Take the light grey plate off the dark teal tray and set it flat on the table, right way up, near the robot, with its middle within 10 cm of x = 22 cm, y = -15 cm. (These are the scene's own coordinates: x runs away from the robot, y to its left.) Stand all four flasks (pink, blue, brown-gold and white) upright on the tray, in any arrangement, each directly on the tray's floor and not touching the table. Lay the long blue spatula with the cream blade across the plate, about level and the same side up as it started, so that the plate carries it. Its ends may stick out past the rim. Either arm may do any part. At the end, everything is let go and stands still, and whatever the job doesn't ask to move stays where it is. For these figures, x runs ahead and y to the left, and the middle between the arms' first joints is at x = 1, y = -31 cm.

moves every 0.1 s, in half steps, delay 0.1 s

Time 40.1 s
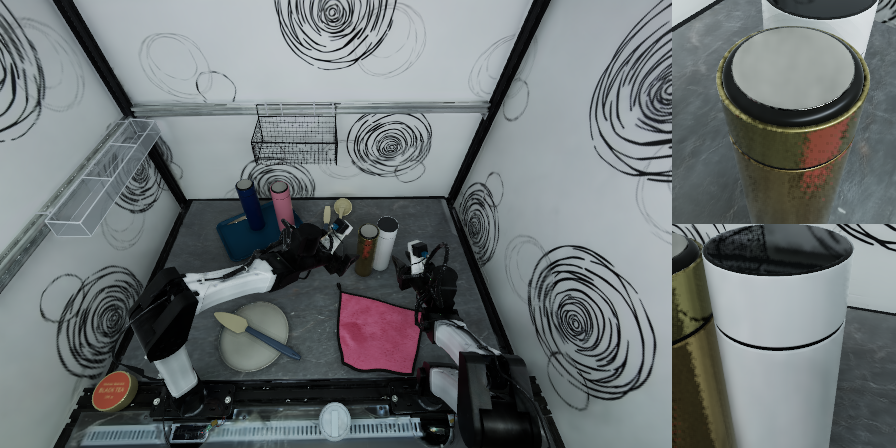C549 R549676373465518592593499536042 L512669375573541554560500420083

R501492504
R501494502
hold
hold
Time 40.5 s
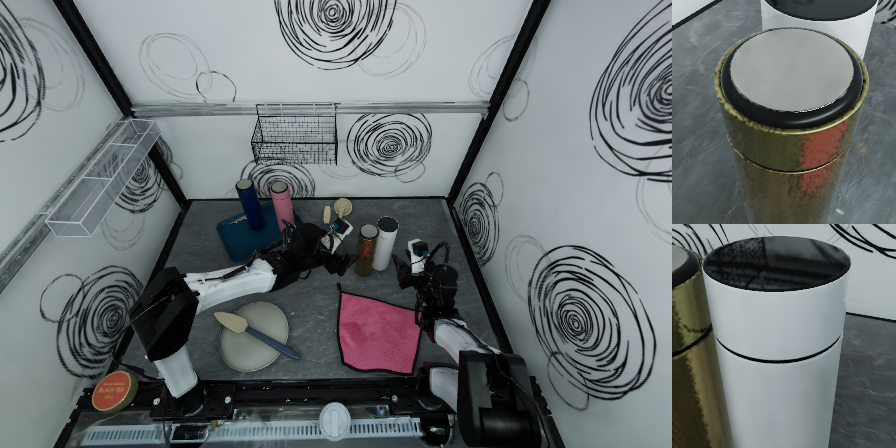C549 R549675374464517592593499536042 L512670375573542554560499420083

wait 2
L515508511500500500507
L531518522500500500507
L546526534
L550528536
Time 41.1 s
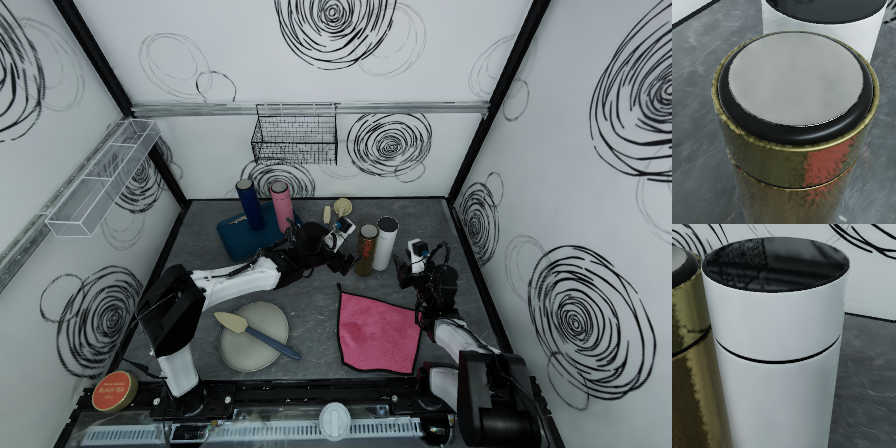C549 R549675374464517592593499536042 L515672378573542554560499420089

L536514523
L532506521
L531500520
L535500522505500497500
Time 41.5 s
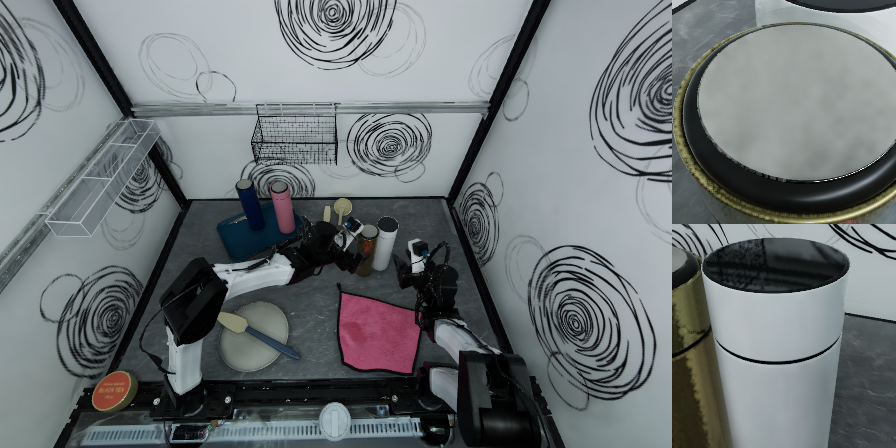C549 R549675374464517592593499536042 L521676383572544554560499420089

L526504516
L521504512
L518502512
L518500512
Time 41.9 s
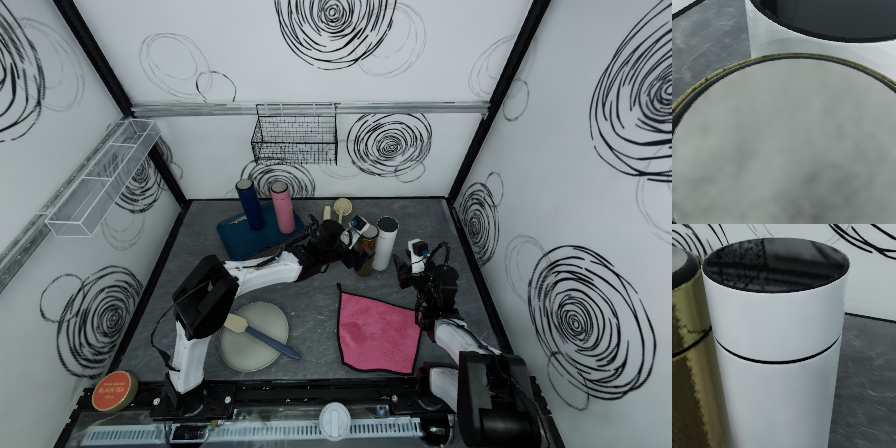C549 R549675374464517592593499536042 L525678385572543554560500420089

L517504510
L519504509
L519504509
L515504507
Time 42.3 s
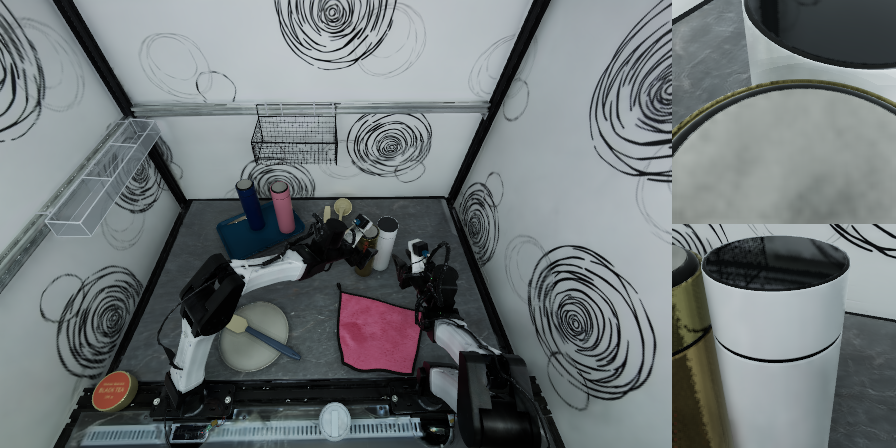C549 R549675374464517592593499536042 L527679387572543554560500420089

L510504503
L506502501
hold
hold
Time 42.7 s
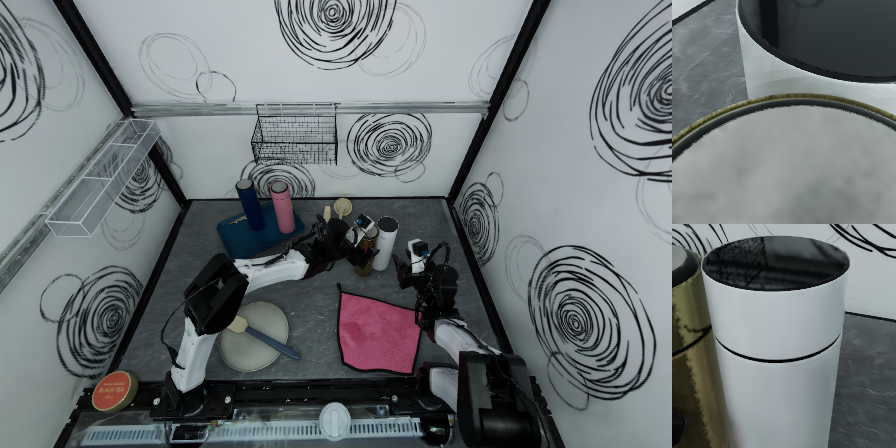C549 R549675374464517592593499536042 L528679388573542554560500420089

hold
hold
hold
hold
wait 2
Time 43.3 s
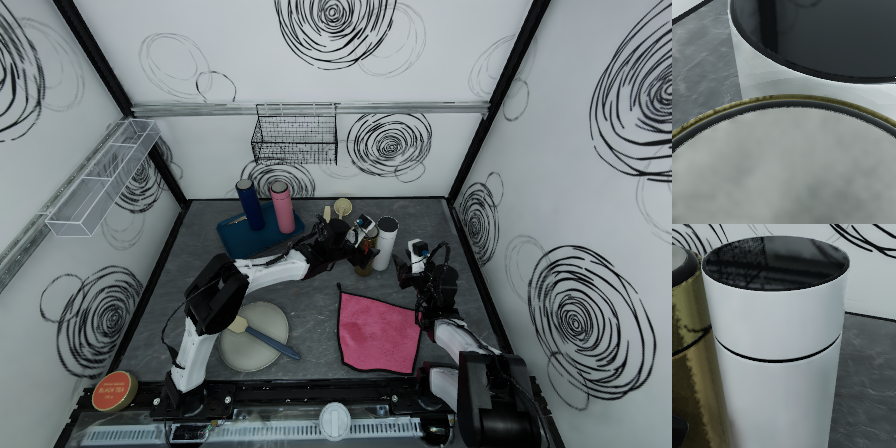C549 R549675374464517592593499536042 L528680388573543554560500420089

hold
R500500500500500500540 L500498500502500499460
R500500500500500500540 L500498500502500499460
R500500500500500500530 L500498500502500499460
R500500500500500500509 L500498500502500499460
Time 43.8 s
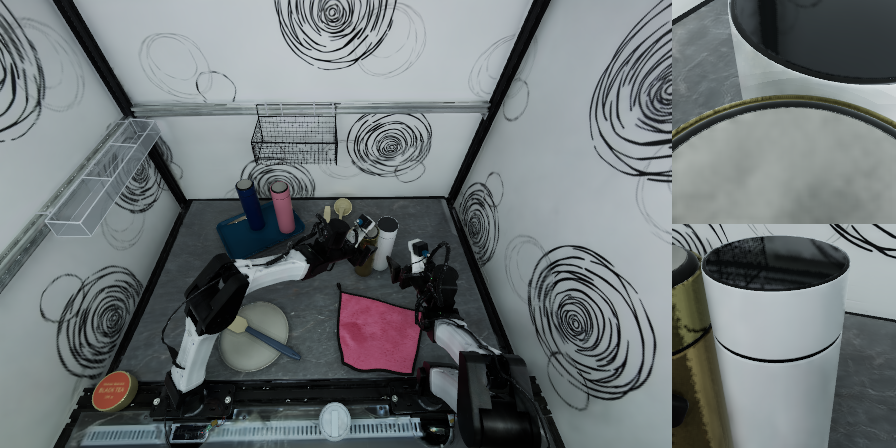C549 R549675374464517592593499536083 L528680388573542554560500420064

R500500500500500500505 L500498500502500499460
L500498500502500499460
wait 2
L490474497
L484450494
L474430494
L465410495500498500490
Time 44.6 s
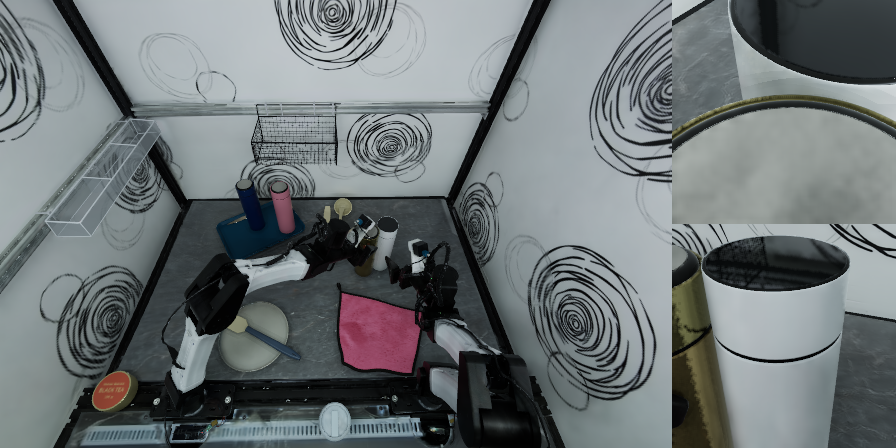C549 R549675374464517592593499536090 L528680388572543554560500420064

L446400499500492497490
L427390511505488494490
L409390523509484491490
L399406527509480491490
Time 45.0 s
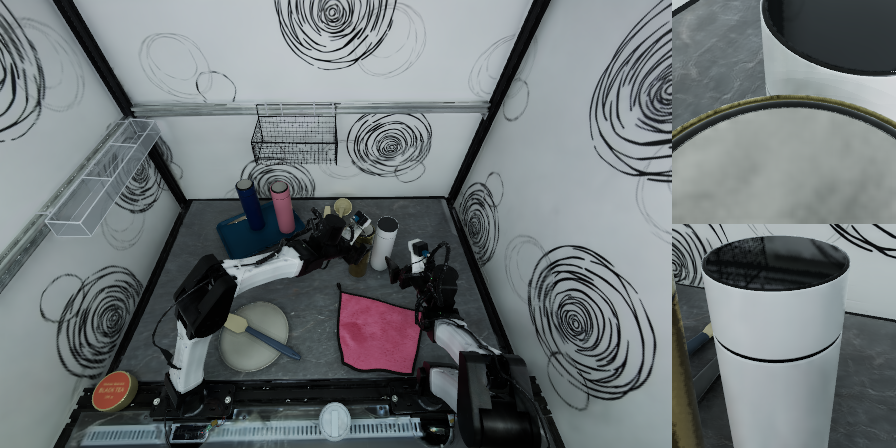C549 R549675374464517592593499536090 L521673387569546555562500422064

L398426526507480493490
L402440521505482494490
L402444518505482494490
L403438520507482493490
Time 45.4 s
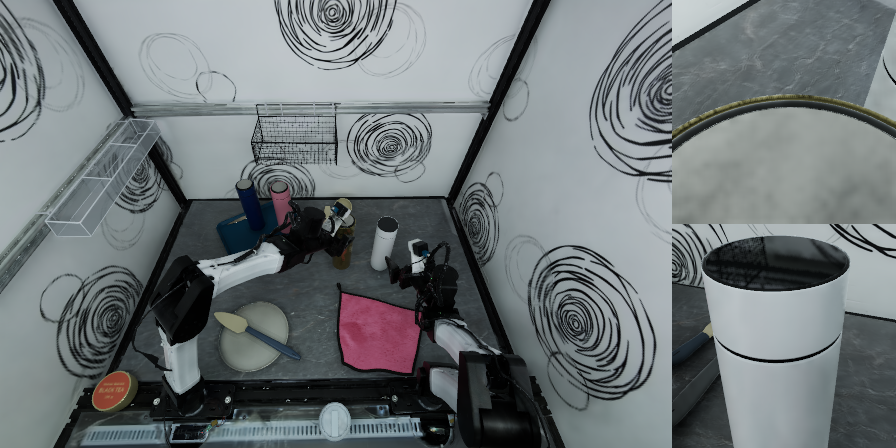C549 R549675374464517592593499536090 L508671391564547561569500428064

L403432520509482491490
L403430520510482490490
L403434520510484490490
L405438518509484491490
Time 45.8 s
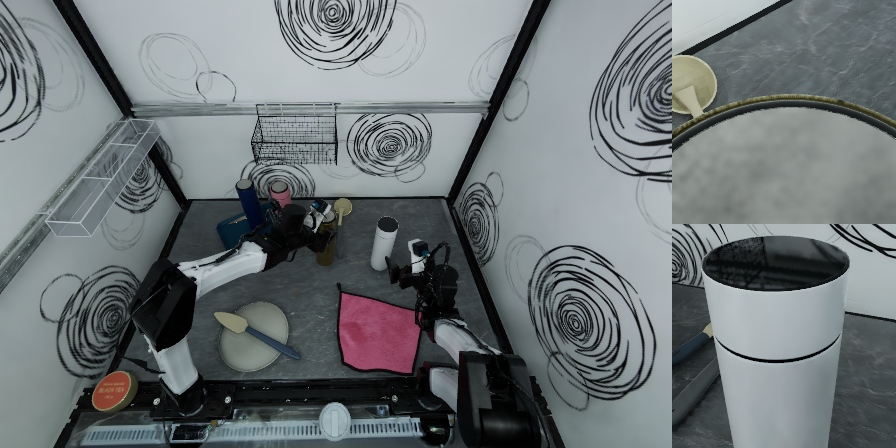C549 R549675374464517592593499536090 L493670394558547567576500435064

L408440519510484490490
L410440518511486492490
L411444517511486492490
L412442518511488492490
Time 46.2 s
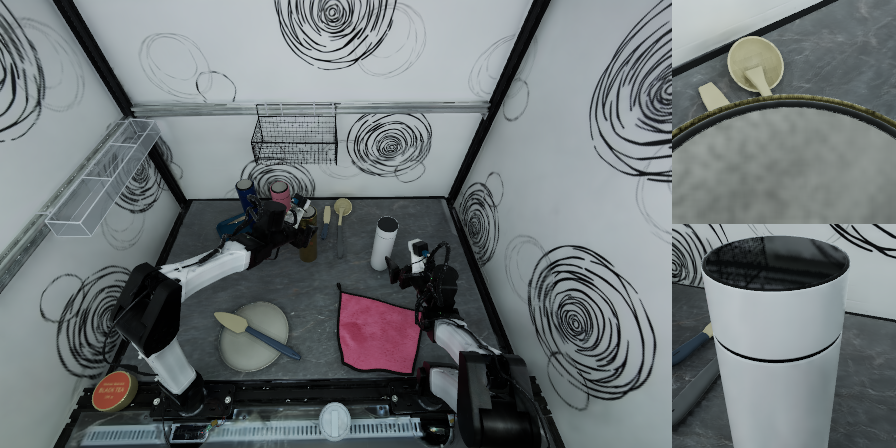C549 R549675374464517592593499536090 L478669398550548572582500443064

L414442517511488492490
L416442516513490494490
L414446514513490494490
L416448513514492495490
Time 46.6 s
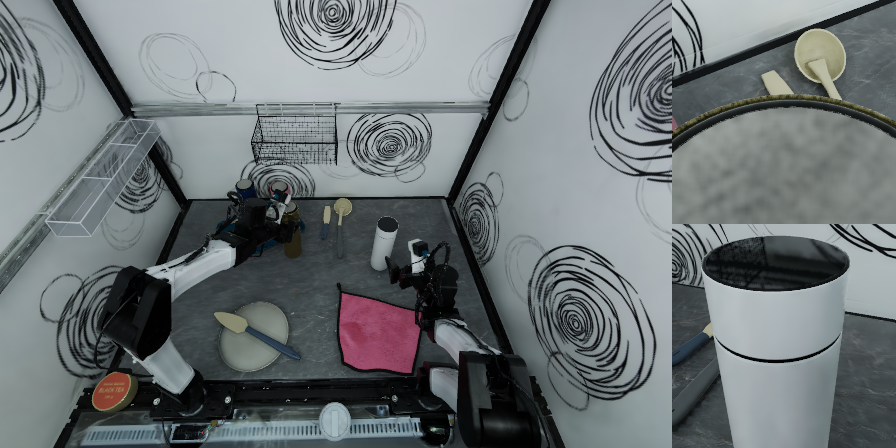C549 R549675374464517592593499536090 L464669402543548577587499451064

L415452511514492495490
L417450510514492495490
L418448509517492496490
L419446511517492496490
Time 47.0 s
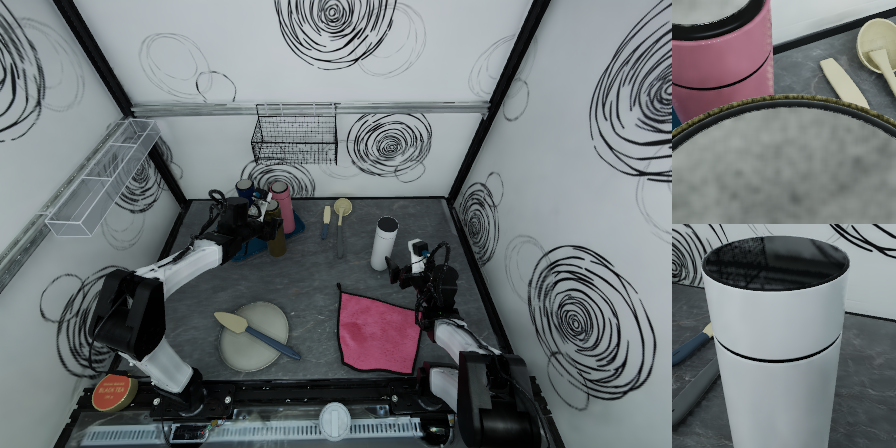C549 R549675374464517592593499536090 L448671406535549580592499460064

L419446511518494497490
L419448511518494497490
L419450514518494497490
L422452514518494497490
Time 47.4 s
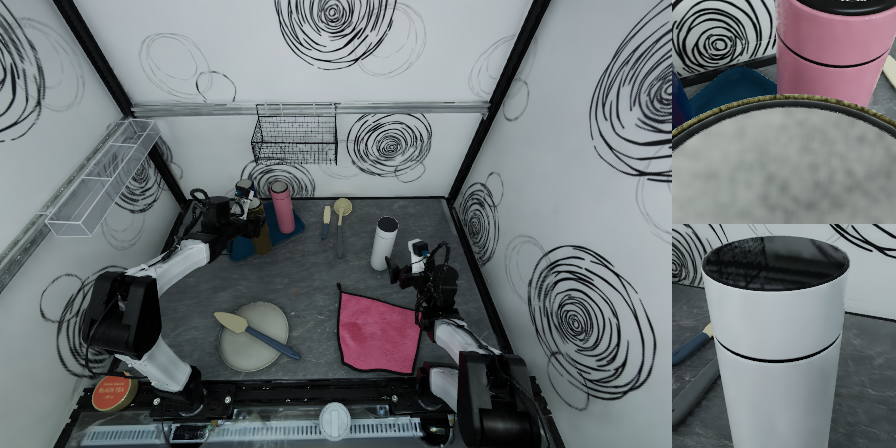C549 R549675374464517592593499536090 L435671408530549582594499467064

R492504520 L425452522518494497490
R483508539 L426458528516494498490
R478508559 L429466535514492500490
R475498569507502500500 L432472546514492500490
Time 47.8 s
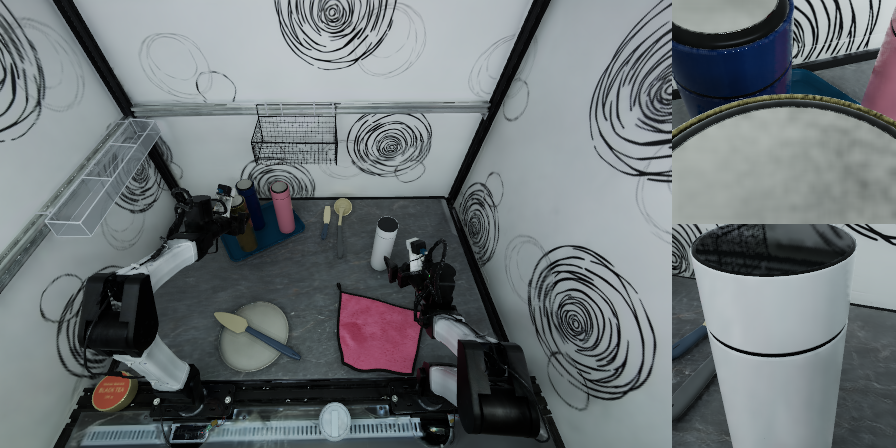C549 R548678377463521591593501537090 L422671411523547585597499474064

R476488573512504499500 L435470556514492500490
R478484569513504501500 L438464558517494500490
R485482552513504501500 L458454547518496502490
R490484544510506500500 L469462536518500502490
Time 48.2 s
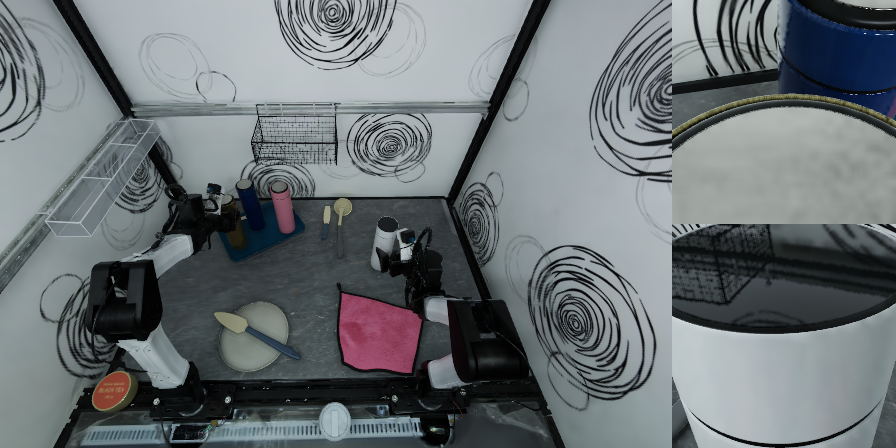C549 R544680387462521590592501538090 L411676417517549585598498482064

R489488540510504500500 L482468530517502500490
R487494541507504500500 L482474530517500500490
R490496531506504501500 L482470527517500500490
R494494519 L487470519516502501490
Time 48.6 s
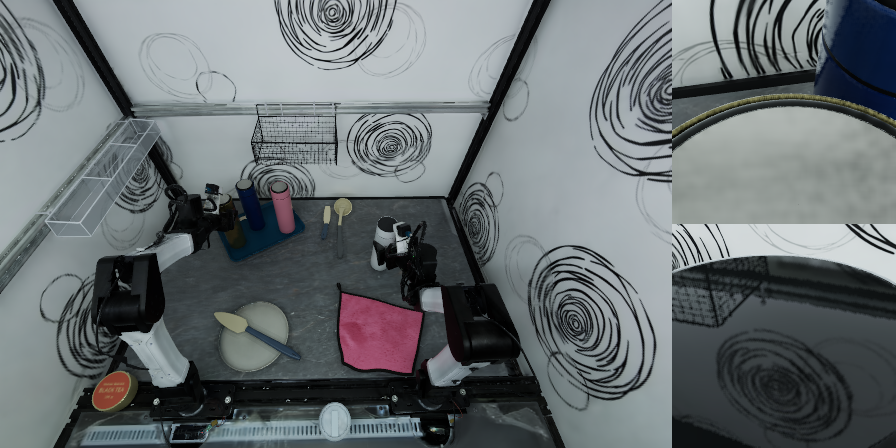C549 R542680393463519591593500538090 L408679420516548586599498483064

R495492511504504499500 L489476515513502501490
R497494507 L491482511511502502490
R497496507 L491488509510502500490
R497496507 L492494506508502501490
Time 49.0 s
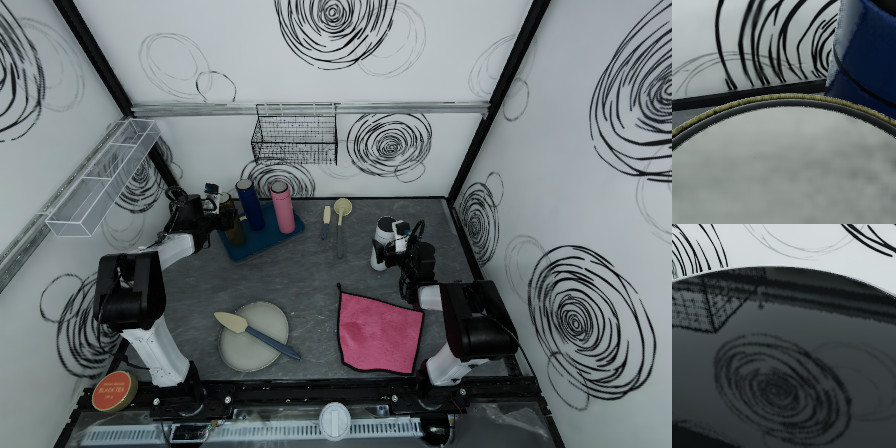C549 R542680394464519591593500537090 L408679422515545588599499483064

R497496507 L492500503507502500490
R497496507 L493502500
R500498503 L493500500
L493500497
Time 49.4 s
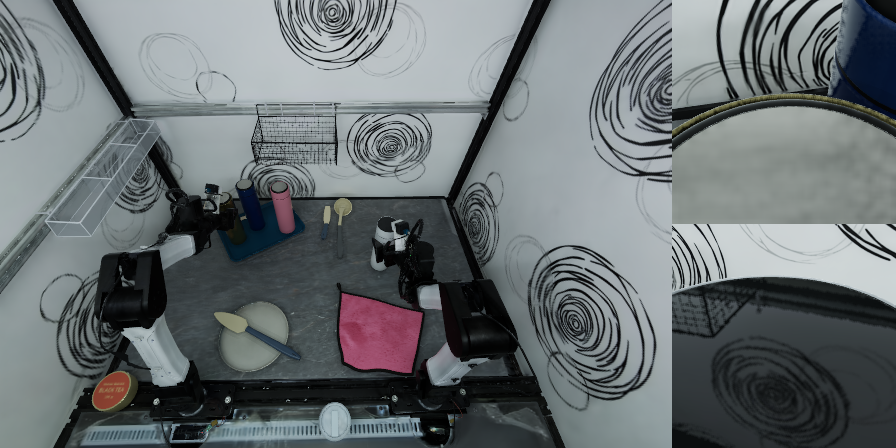C549 R542679394465518592593499536090 L408679423516543589599500483064

L493500497
L493500497
L493500497
L493500497
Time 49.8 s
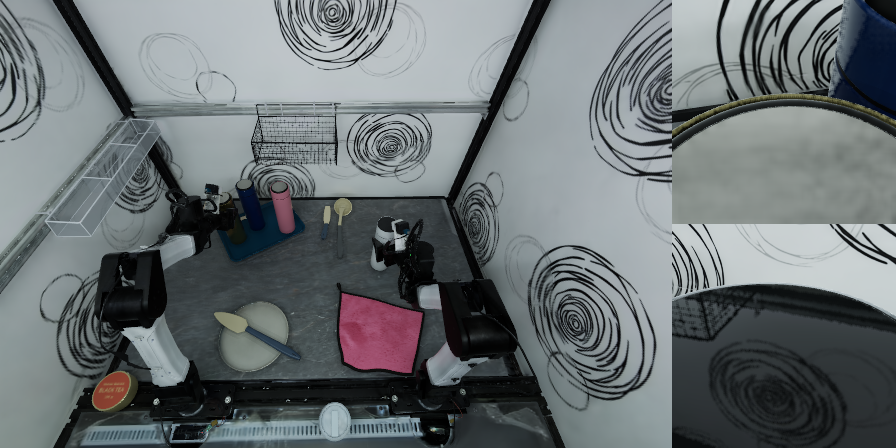C549 R542679395465517592593499536090 L408679423516542589598500483064

L496502498
L496502498
hold
hold
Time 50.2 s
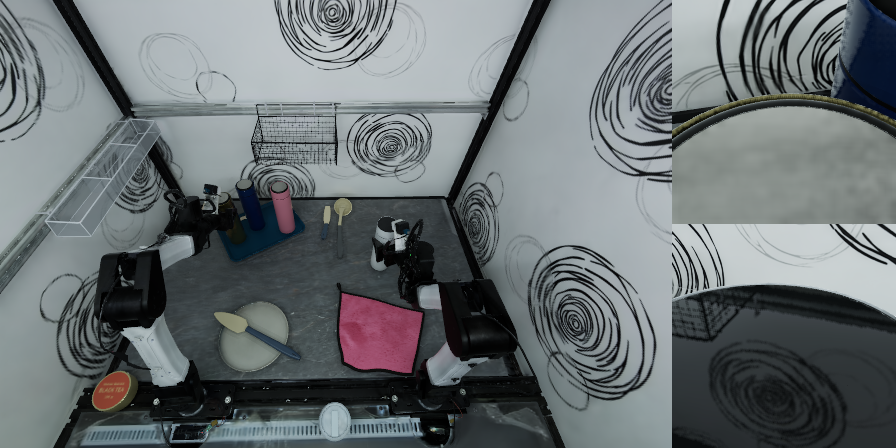C549 R542679395465517592593499536090 L407679423517542589598499482064

hold
hold
R500502500500498500460 L499502498498500501520
R500502500500498500460 L499502498498500501520
R499502498500498500460 L499502498498500501519
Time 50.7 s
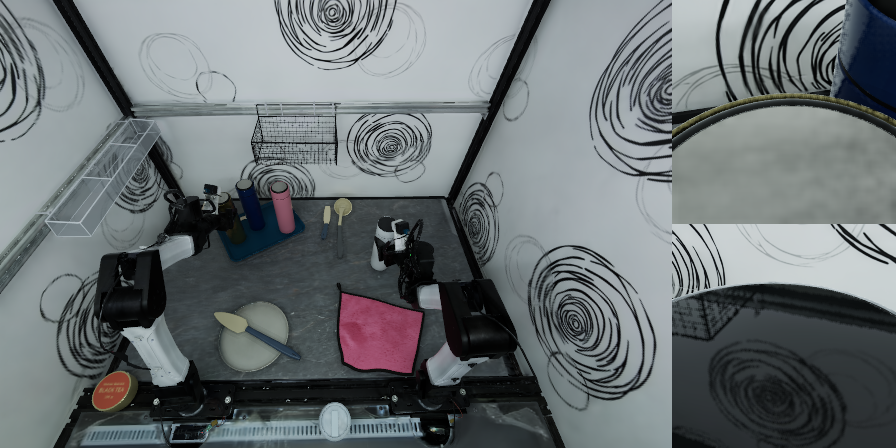C549 R542679395465517592593499536068 L407679423517541589598500482074

R502502499500500500460
R503502500500500500460 L503502498
R503502500500500500460
hold
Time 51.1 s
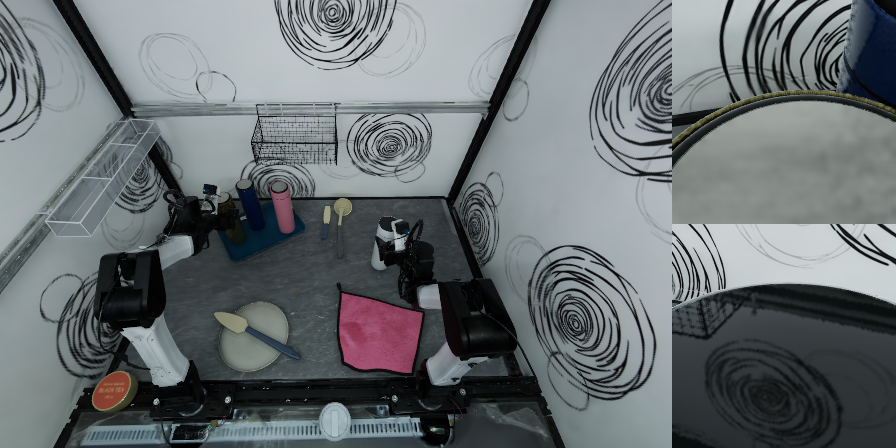C549 R542679395465517592593499536064 L407679423516541590598500482083

R499476498 L498492477
R499452498 L495482455
R487432499 L490470434
R477412502503498500490 L486450424
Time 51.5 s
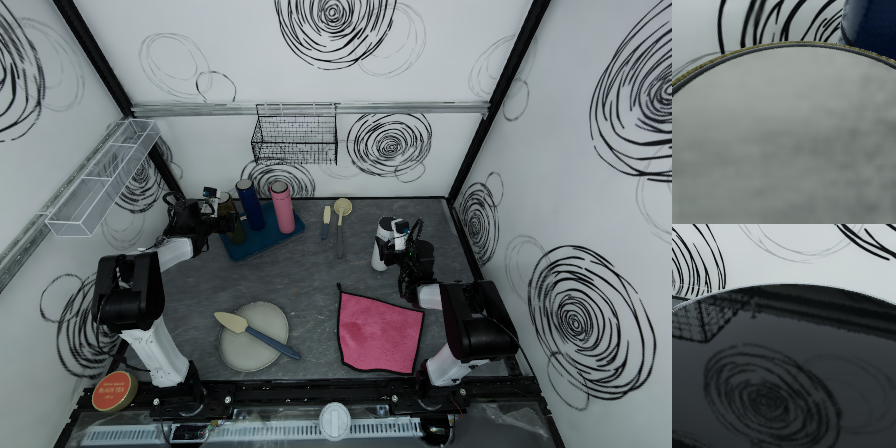C549 R542679394465520591593500536064 L406680419516544589598500482083

R454408511508496501490 L488442425
R432414514511494502490 L492450423
R420432515511492502490 L496462425
R423442516512494504490 L494470426
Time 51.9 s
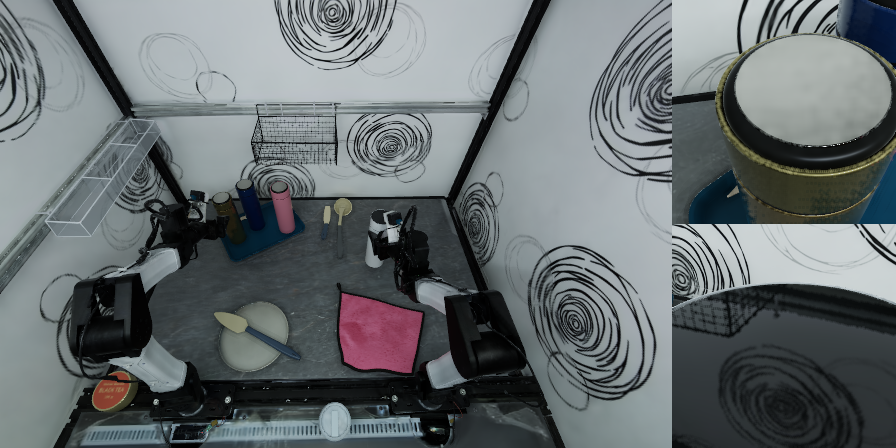C549 R531671395459522589591500542064 L403671406514541590599501484083

R426448521512498504490 L499480450
R426450523511500505490 L504492470
R424446524512500506490 L508500487
R424440527515498507490 L509506491
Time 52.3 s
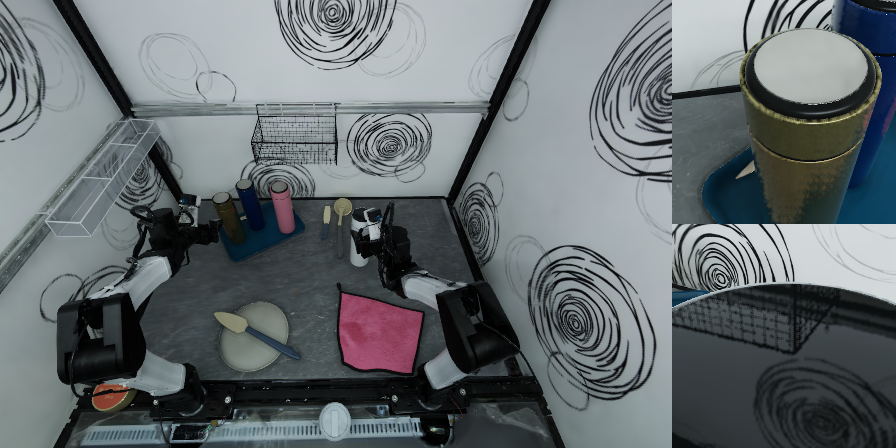C549 R517671396455524586588499547064 L402668401515541590599501484083

R424438527516500508490 L507502493
R424440527516500508490 L507500493
R423440526514500510490 L505500494
R423438526514498510490 L504498495
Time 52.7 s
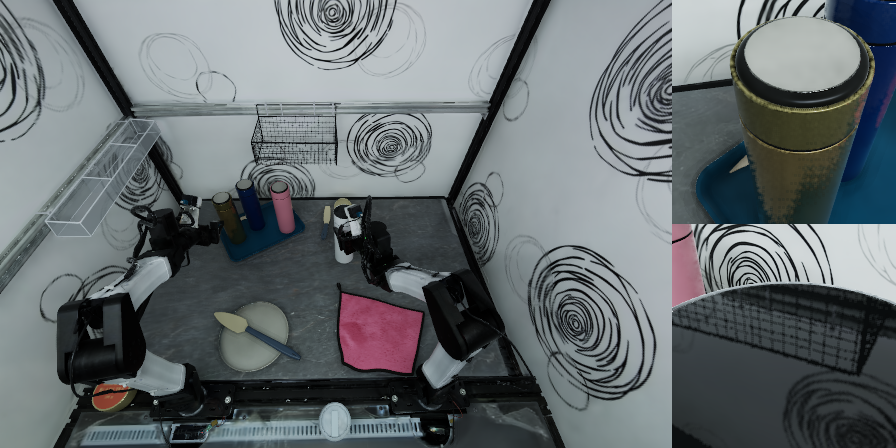C549 R504670399451524584586499551064 L402669400516543589598500482083

R423438526514498510490 L500494497
R420438525514498510490 L500492500
R420442525511498509490 L500494500
R419444524511498509490
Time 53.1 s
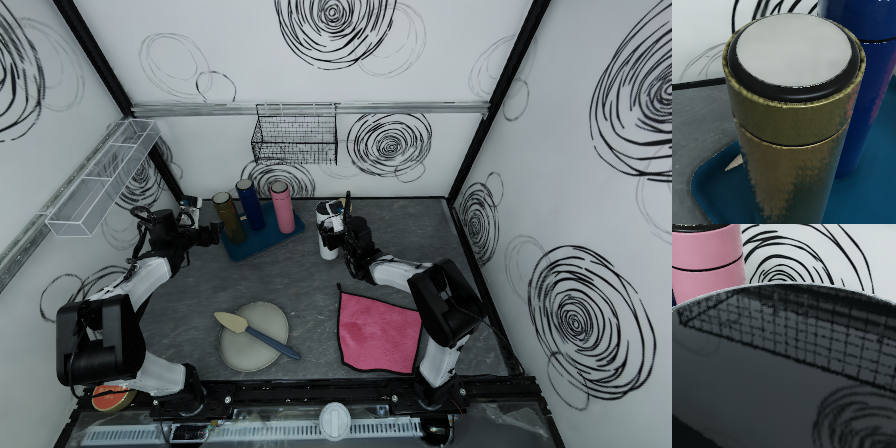C549 R492669401448523582584499554064 L403669400517542589598499482083

R420444522511500509490
R420444522513500511490
R419444524513500511490
R419442524511498512490
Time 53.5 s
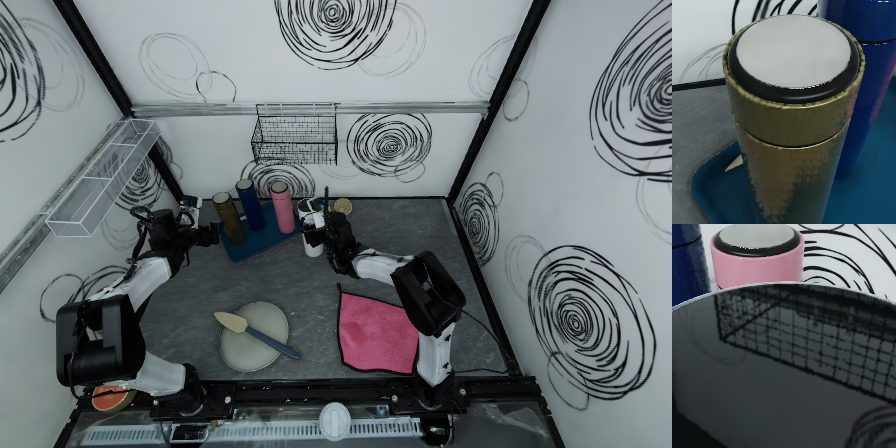C549 R478669404445523580582498557064 L403668399517542589598499482083

R420442522510498510490
R419440521510498510490
R417442522510498510490
R417446522510498510490
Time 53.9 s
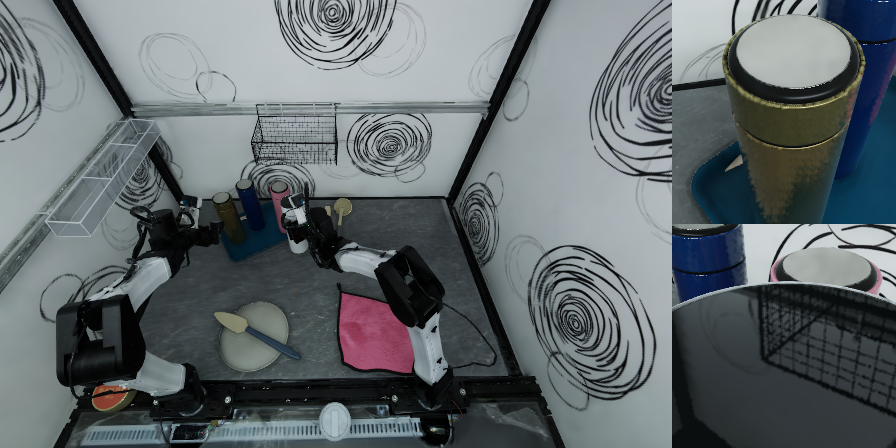C549 R464668407442523578580498560064 L403668399517542589598499482083

R419452524510498510490
R421456524510498510490
R422456528510498510490
R422456528508498511490
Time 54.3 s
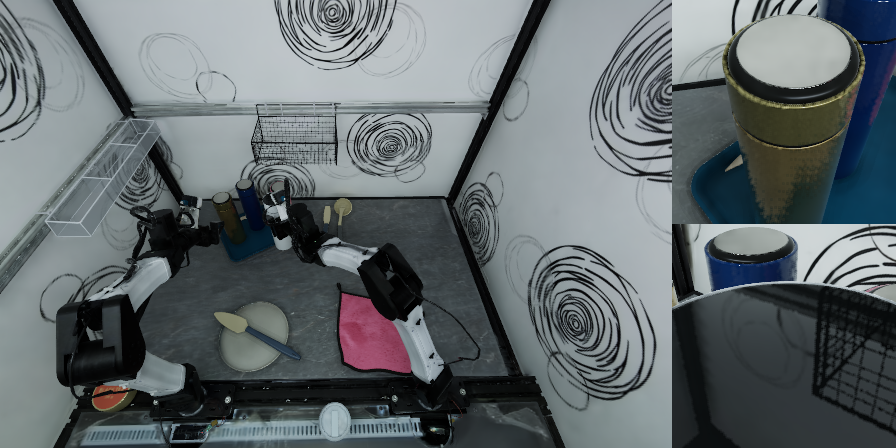C549 R449669411438522575577498564064 L403668399517542589598499482083

R422458531508498511490
R424462532508496511490
R426472531507496510490
R432478529507496510490
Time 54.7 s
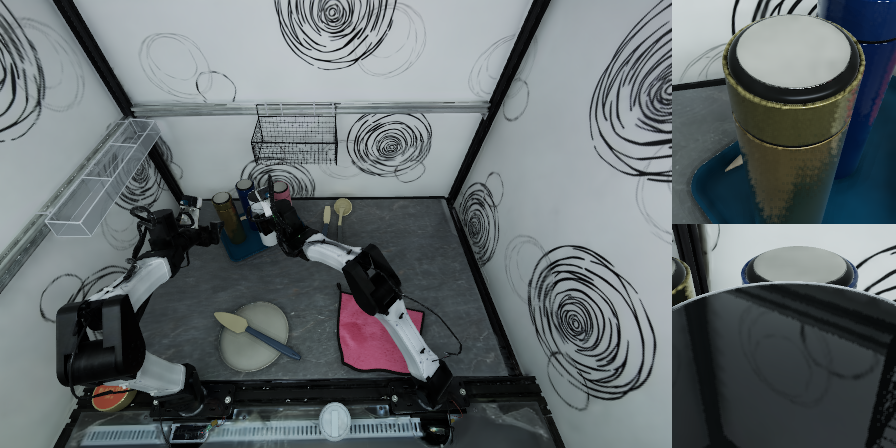C549 R438670416436521574576499566064 L403668399517542589598499482083

R451474518506498508490
R465480510507498507490
R475480506509498509490
R476474507511498512490
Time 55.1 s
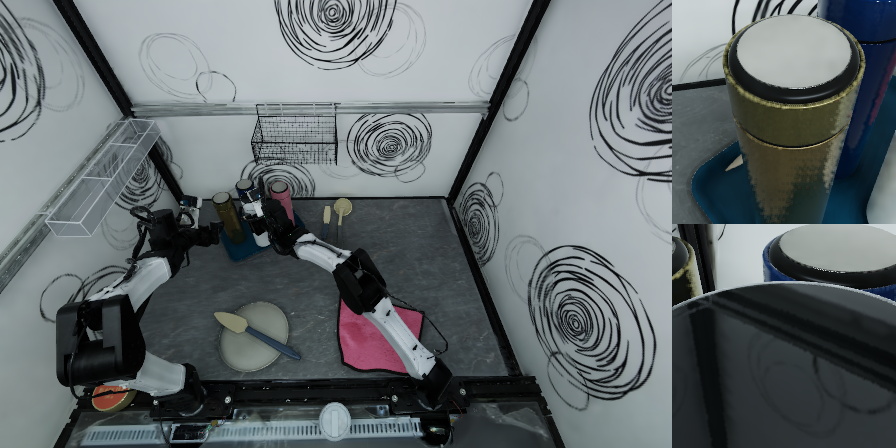C549 R431676419435523573575499567064 L403668399517542589598499482083

R479472505510498510490
R483470500510498510490
R486474498510498510490
R489478498509498509490
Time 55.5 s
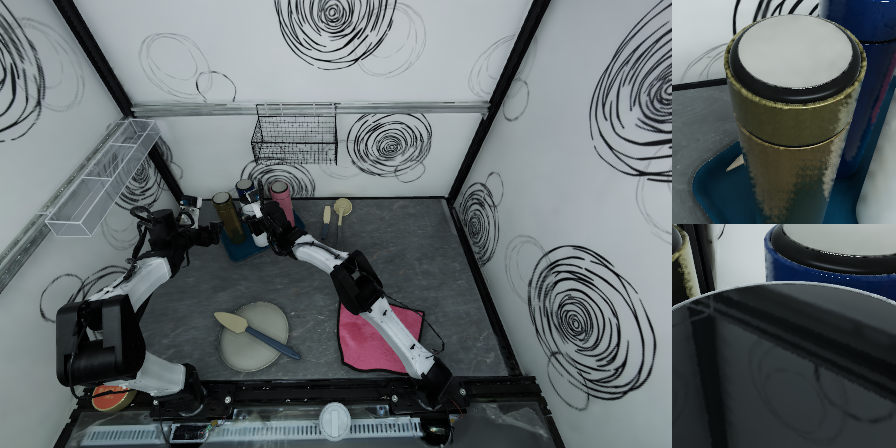C549 R429678421435522573575499567064 L403668399517542589598500482083

R489484498509498509490
R489490498509500509490
R490496497506500508490
R490498497506498508490
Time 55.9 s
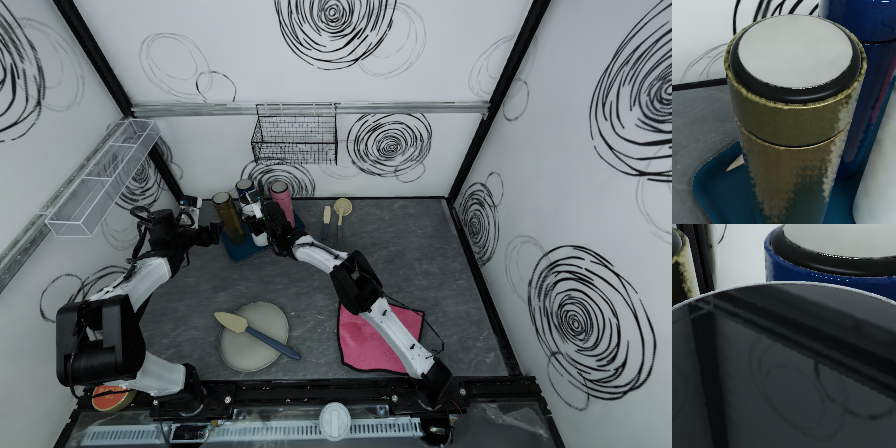C549 R429678421435520573575499567064 L403668399517542589598500482083

R491496494505498507490
R491496494503498505490
R492496496503500505490
R492496496
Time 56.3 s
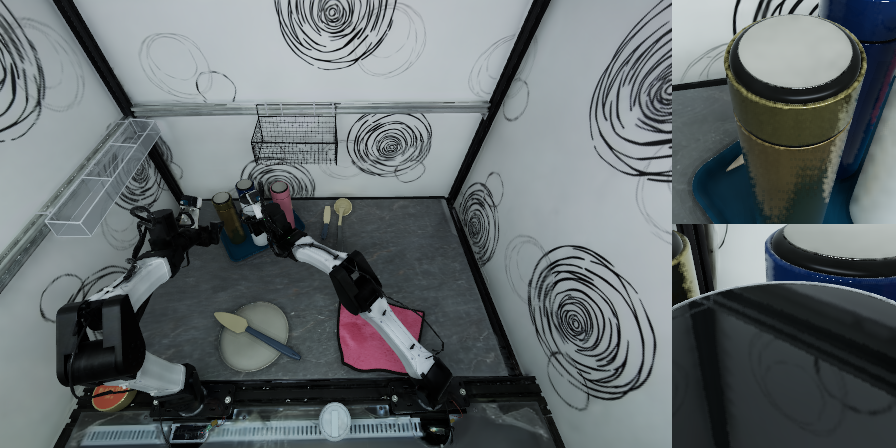C549 R429678421435519573575499567064 L403668399517542589598500482083

R492496496
R492496496
R494496495
R496496498
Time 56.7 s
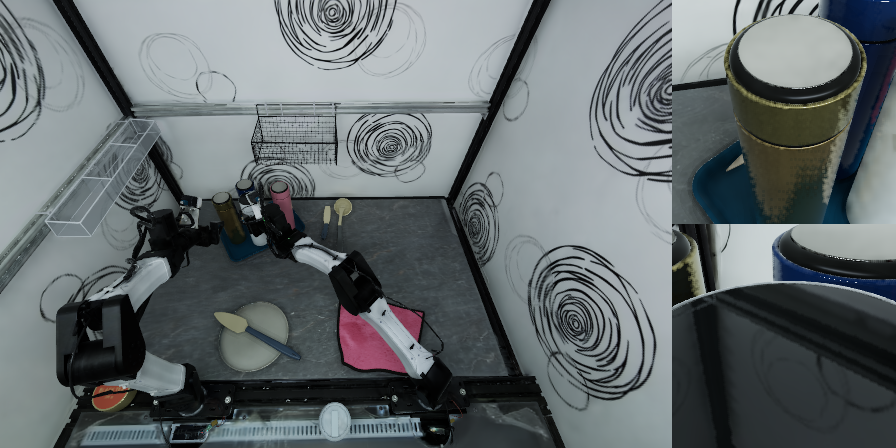C549 R428678421434517573574499567064 L403668399517542589598500482083

R499496498
R499496498
hold
hold
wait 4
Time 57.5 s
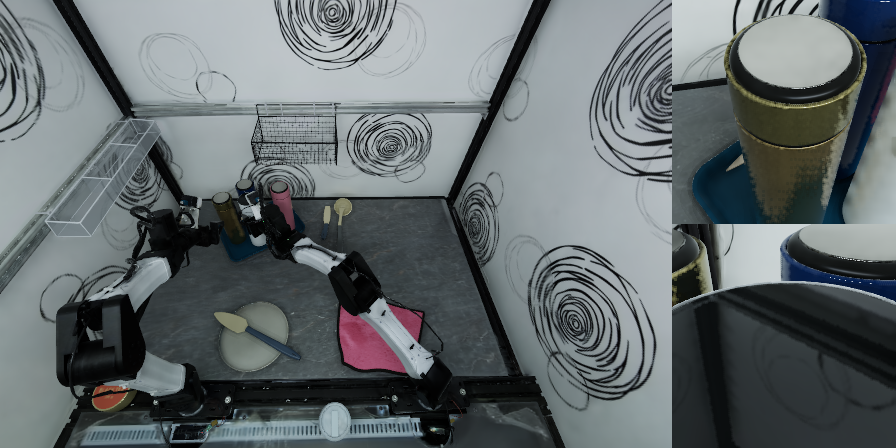C549 R428678420434517573574500567064 L403668399517542589598500482083

hold
R500498500500500500521
R500498500500500500521
R501498502500500500519
R503504500
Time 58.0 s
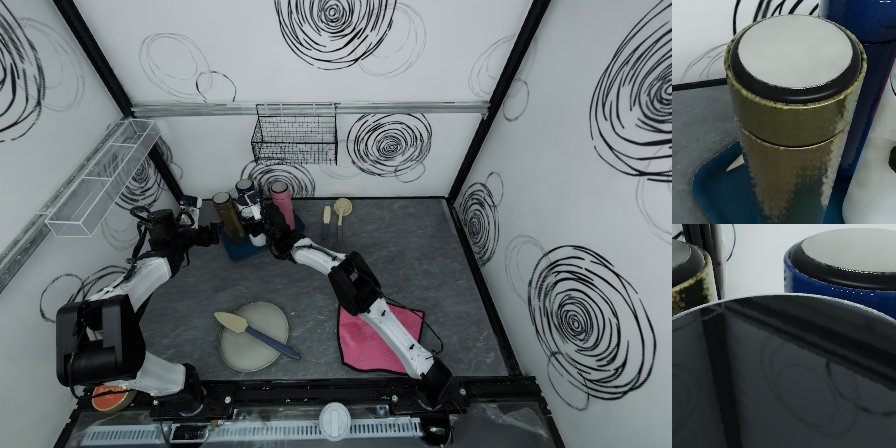C549 R427677420434515573574500567083 L403668399517542589598500482083

R505506504
R505506504
R520504486
R537500469
R551488451
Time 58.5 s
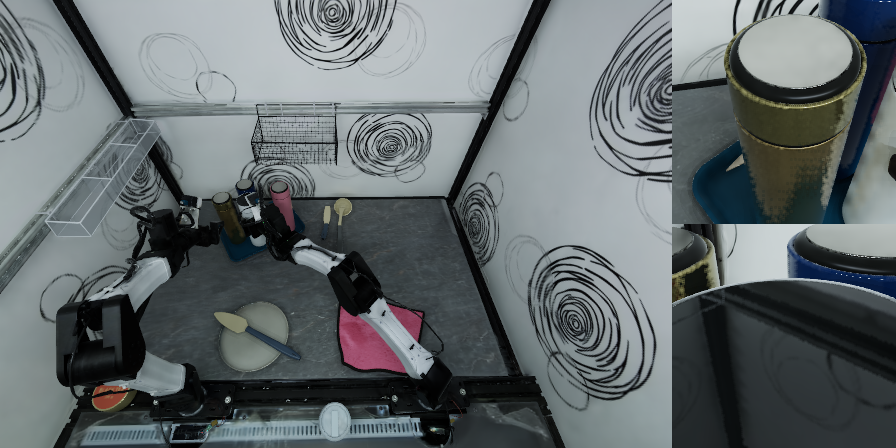C549 R428681419434519573574500567083 L403668399517542589598500482083

R553438447509500506500
R534404466515500514500
R528398470517500517500
R525420470515500514500
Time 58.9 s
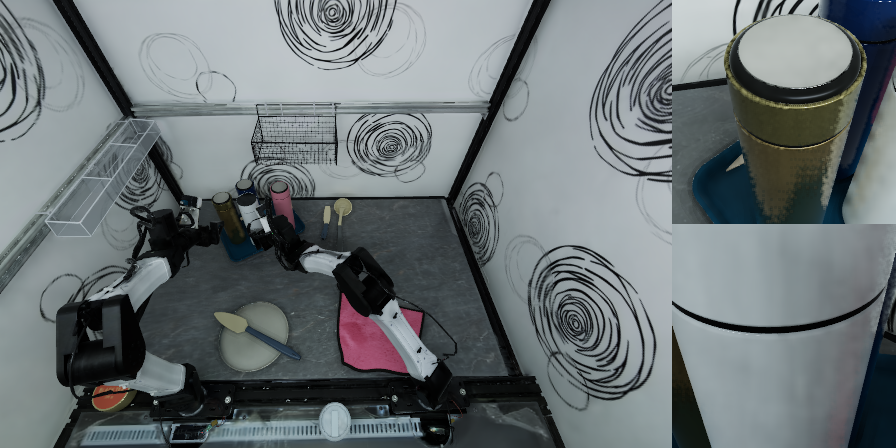C549 R436683411435523572574499567083 L403668400517542589598500482084

R531450464509500509500
R522456472506500505500
R518452477507500507500
R515448480507500507500
